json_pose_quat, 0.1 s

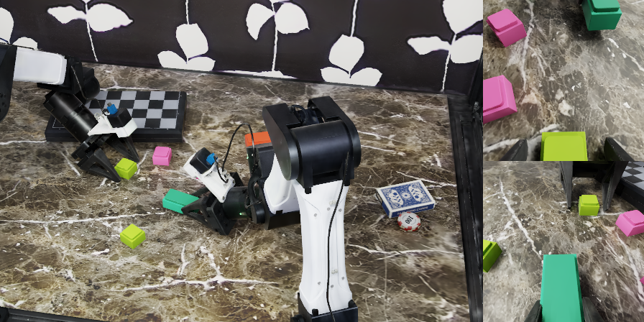R 293 -40 29, 23 88 -41, 97 -25 1, 31. L 387 118 15, -24 -73 -64, -95 31 1, 62. Camera -565 -276 937, 73 12 -67, 16 -99 0
{"right": {"position": [0.293, -0.040, 0.029], "rotation": [0.330, -0.661, -0.518, -0.432], "gripper": 0.031}, "left": {"position": [0.387, 0.118, 0.015], "rotation": [0.347, 0.534, -0.731, 0.247], "gripper": 0.062}}

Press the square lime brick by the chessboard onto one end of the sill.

{"right": {"position": [0.294, -0.040, 0.026], "rotation": [0.328, -0.663, -0.519, -0.428], "gripper": 0.000}, "left": {"rotation": [0.346, 0.533, -0.731, 0.247], "gripper": 0.022}}
